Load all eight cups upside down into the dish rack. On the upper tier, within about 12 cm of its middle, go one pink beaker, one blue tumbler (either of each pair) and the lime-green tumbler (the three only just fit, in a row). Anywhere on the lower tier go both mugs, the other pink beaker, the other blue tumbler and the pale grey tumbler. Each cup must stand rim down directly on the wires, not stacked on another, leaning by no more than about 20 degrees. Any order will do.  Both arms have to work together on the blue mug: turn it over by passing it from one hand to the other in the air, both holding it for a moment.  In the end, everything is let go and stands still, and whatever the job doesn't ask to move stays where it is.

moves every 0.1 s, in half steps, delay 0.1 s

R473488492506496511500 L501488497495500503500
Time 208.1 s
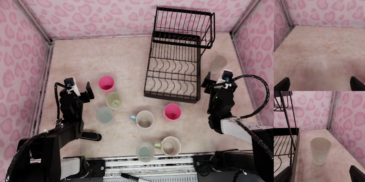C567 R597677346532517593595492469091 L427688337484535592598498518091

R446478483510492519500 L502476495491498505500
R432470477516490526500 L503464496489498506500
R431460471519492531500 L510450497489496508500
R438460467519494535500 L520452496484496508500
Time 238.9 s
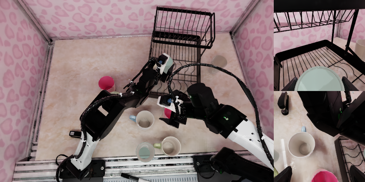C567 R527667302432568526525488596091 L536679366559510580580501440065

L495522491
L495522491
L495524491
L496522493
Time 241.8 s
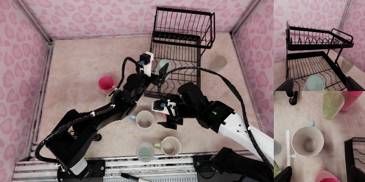C567 R523676300435574513510491599091 L521653349555502584581473448078

R484512490496492497500 L458418445493496461500
R484510486497492499500 L455410445493498456500
R485508485497492499500 L461426455494498463500
R488508486496494500500 L461430452493500461500
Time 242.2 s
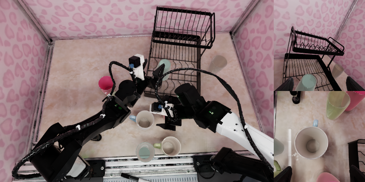C567 R522677297435575510506492599091 L515642341553494584575457450079

R492510484493494499500 L462434450493502461500
R493512486493494499500 L463444452494504463500
R496514488490494498500 L459438447496504462500
R499516489489494497500 L456438442496506462500
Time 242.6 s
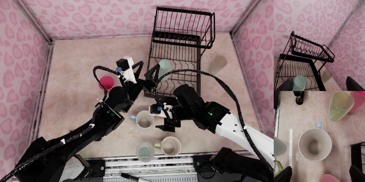C567 R521677296434575508504493600091 L509634334552488584565443451079

R502518490487492498500 L455440440496506462500
R502516495489492497500 L454438434497506461500
R503512496490490498500 L458446436497506461500
R502510499492492497500 L461456439498506465500
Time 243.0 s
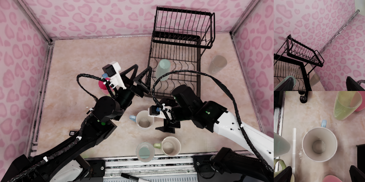C567 R520679294435576502500498600091 L502626325551478583552431450079

R503508501493494499500 L471468459498504474500
R500508500495496498500 L474470464499502476500
R501508502495496498500 L477474469499502480500
R501510502496496497500 L476478467499502480500
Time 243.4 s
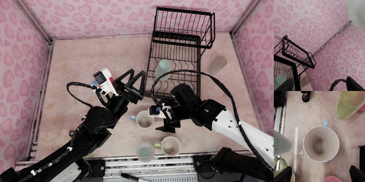C567 R520680294435576500498499600091 L499622319550473583542424450079

R501508502 L478476471500502482500
R501508502 L480480474502500486500
R501508502 L484482479501500488500
R501510502 L484484479501500488500
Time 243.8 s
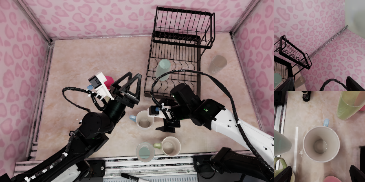C567 R520681294436577499497499600091 L496620316548470583536421450079

R499510503495498498500 L484482479501502488500
R499510503494498497500 L484484479502502490500
R499510503 L486486482503500492500
R501506502 L491490487
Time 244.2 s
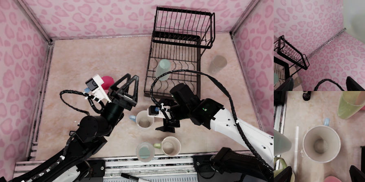C567 R520681294436577498497500600091 L495618314547468582533420450079

R503504501 L494492492
R503504501 L495492494
R503504501 L495492494
L495494494
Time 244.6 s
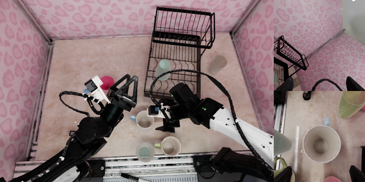C567 R520681294437577497497501600091 L495618313546467582532419450079

L496494493
L497494495
hold
hold
